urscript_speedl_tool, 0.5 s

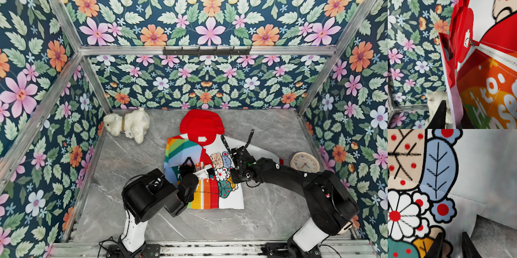R 200 875 404, -10 93 35, 96 0 27, 24. L -19 827 455, 4 18 98, 14 97 -18, 14. Camera 902, 0 79 61, 100 0 0

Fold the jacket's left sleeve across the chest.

speedl(in_tool([0.002, -0.001, 0.000, 0.00, 0.00, 0.00]), a=5) # right
rq_move(255) # right
speedl(in_tool([0.001, 0.000, -0.001, 0.00, 0.01, 0.00]), a=5) # left
rq_move(228) # left
